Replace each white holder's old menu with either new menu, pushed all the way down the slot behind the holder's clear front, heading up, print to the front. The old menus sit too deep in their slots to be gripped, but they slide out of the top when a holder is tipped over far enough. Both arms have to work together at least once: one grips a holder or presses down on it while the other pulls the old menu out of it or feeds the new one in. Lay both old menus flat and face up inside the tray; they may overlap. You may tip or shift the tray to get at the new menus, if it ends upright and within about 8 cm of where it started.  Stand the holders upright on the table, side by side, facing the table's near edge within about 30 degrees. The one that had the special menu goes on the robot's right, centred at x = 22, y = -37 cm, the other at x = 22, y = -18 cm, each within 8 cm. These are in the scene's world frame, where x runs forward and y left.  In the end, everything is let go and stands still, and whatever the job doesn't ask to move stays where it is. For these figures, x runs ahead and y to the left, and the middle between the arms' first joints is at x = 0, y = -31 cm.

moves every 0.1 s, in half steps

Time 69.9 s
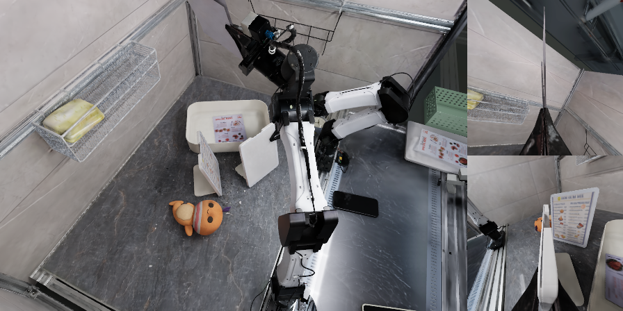C553 R530696413431522431436525572014 L491577395423463553564454561002

R525524480497484500490
R521514484499486501490
R514506489500490503490
R510506493
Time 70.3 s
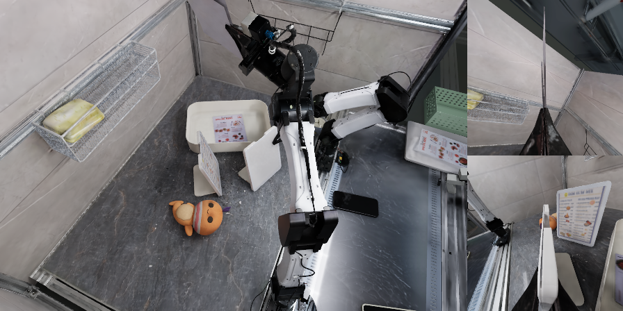C553 R532698412435521427432526568014 L491577395423463553564454561002

R506506497
R501504499
hold
hold
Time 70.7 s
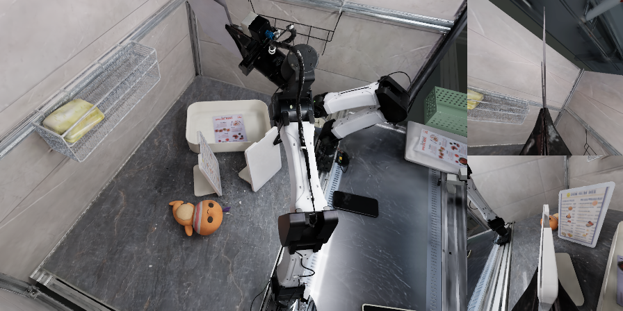C553 R533698411436520426430525567014 L491577395423463553564454561002

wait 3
R499504501
R499504501
R500504503
R500504503
hold
hold
R500504500500502497538
R500502500500502497538
R499502501501502499527
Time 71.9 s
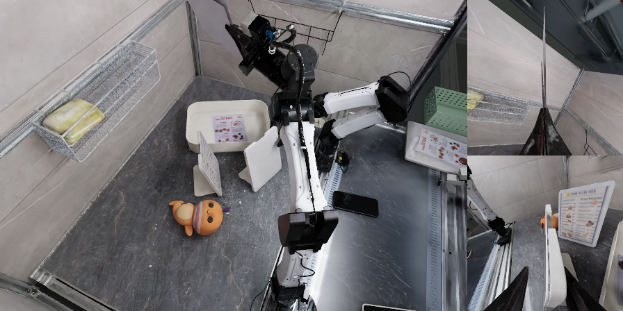C553 R533698411436520426430525567050 L491577395423463553564454561002

hold
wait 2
R494478506499502501500
R489456511496504504500
R483426517493504507500
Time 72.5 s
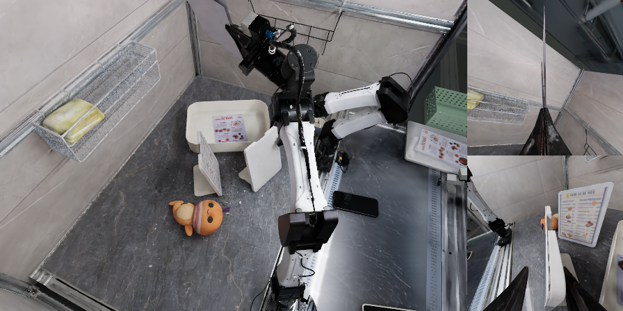C553 R533696412435519427431526568050 L491577395423463553564454561002

R479404521492504511500
R482402518490502510500
R477408520486506506500
R470410524483510500500
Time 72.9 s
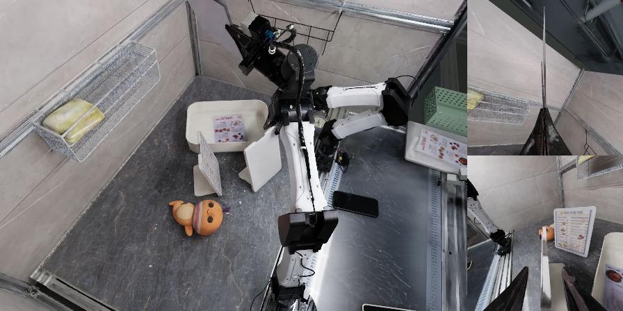C553 R529684415431514429433527569050 L491577395423463553564454561002

R470420524484512499500
R462416533482520496500 L494520517504502493500
R456418541477530492500 L489540534510504484500
R458426545476534490500 L482562552515504476500
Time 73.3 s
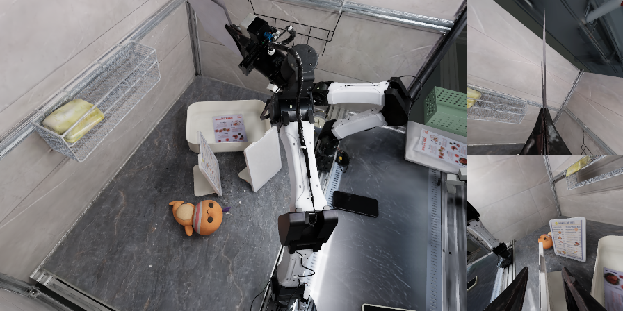C553 R525674418426510433441537571050 L491578397423464553564449558002

R461432545477536492500 L478582568517502472499
R465436544477534494500 L475594574517500469500
R475448534484526499500 L480570551513500476500
R478446534486526503500 L478564540518496476500
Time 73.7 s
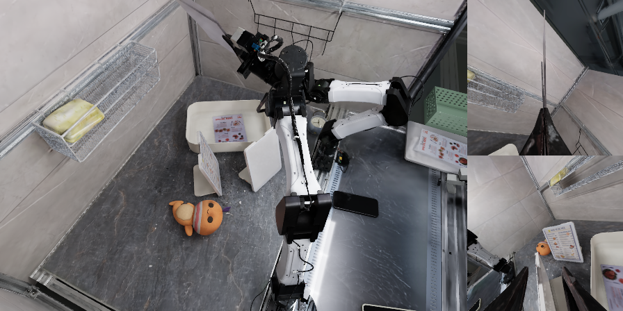C553 R522669422419508442453550573050 L488591407420471552558439555002

R480444537486526503500 L475560531523494474500
R480438540483530503500 L470572538524492470500
R483444534489524506500 L475564534517494477500
R486446534489524506500 L475570534518490476499
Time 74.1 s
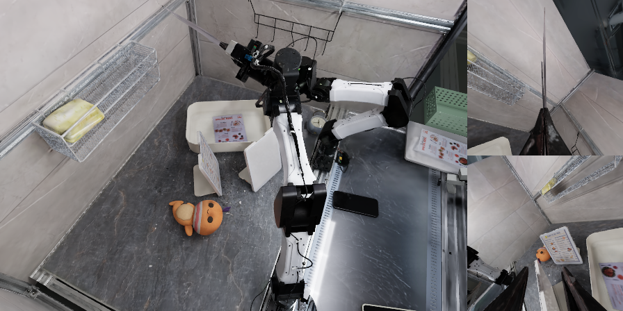C553 R520665426414506450462558572050 L486600413416476549549429551002

R486448537486526506500 L472566528521488476500
R487444541483530506500 L468574530525484472500
R489446534490524507500 L475558523521486479500
R492446537489526509500 L476560518521486479500
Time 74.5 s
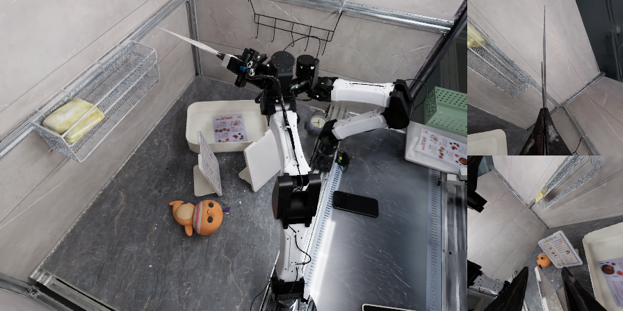C553 R519662429409505458471566570050 L484612419412483543539421548002

R492448540487526507500 L477560514524484479500
R495450545483530506500 L476568518530480476500
R495454537487524507500 L480556514524484482500
R496454538487526507500 L486564517521484482500
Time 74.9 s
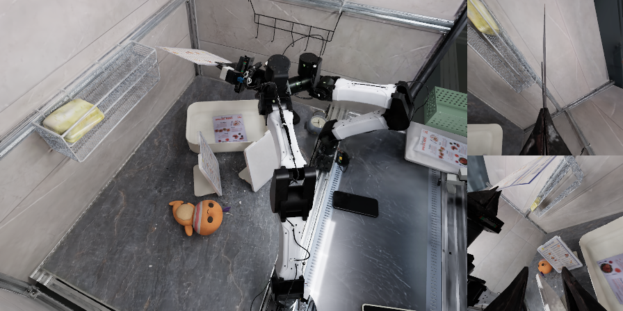C553 R518660433405503468480573566050 L481622422408488536528414542002

R496456541487526507500 L490568513524484482500
R497454548484530507500 L492578517530482479500
R497458540489524509500 L493564516523486483500
R499460541487526507500 L500568517525488483500
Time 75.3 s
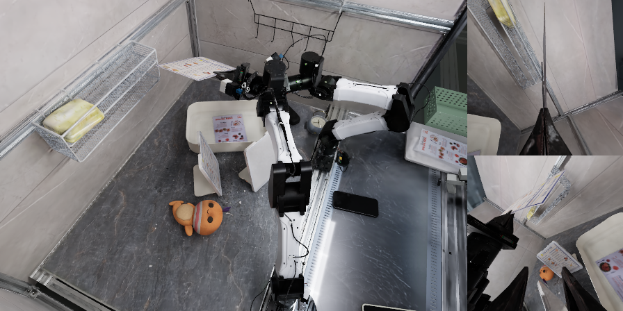C553 R518659437403502476487578561050 L480632425405492529519409536002

R500462545487528507500 L507570516528488483500
R500462554484532507500 L513578518532490481500
R500464542490526507500 L513564518525492486499
R499466547489526506500 L516564518525496486500
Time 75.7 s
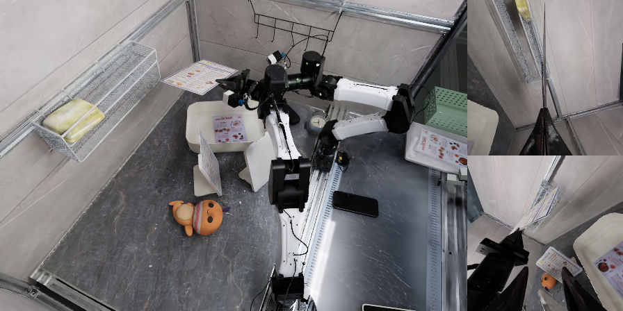C553 R518658442401502487494583555050 L481642428403496525511404525002

R500468548490526507500 L517558517524498487500
R500468551490528507500 L518558515524500487499
R499472547490524507500 L518562518518500487500
R497472540494520506500 L514562517511500489499
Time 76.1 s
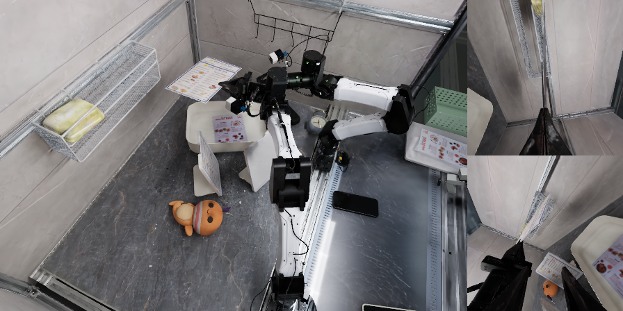C553 R518658448400502497500587549050 L483647430403498526505401510002

R496472538496518507500 L513560515508500491500
R495468537499516507500 L510552513507500493500
R493470535499516507500 L510546510504500493500
R494466534501516510500 L511542511503502494500
